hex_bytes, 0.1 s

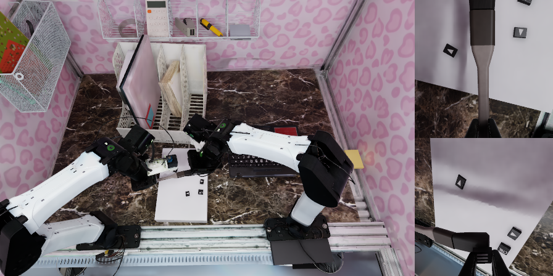R -56 763 310, -41 90 -11, 88 43 21, 16. L -190 763 283, 26 96 6, 26 -1 -97, 10. Camera 875, -2 87 50, 100 2 0

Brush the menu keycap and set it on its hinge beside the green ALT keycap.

800800800800800800E2F7FF8267FF8058037F6FFF
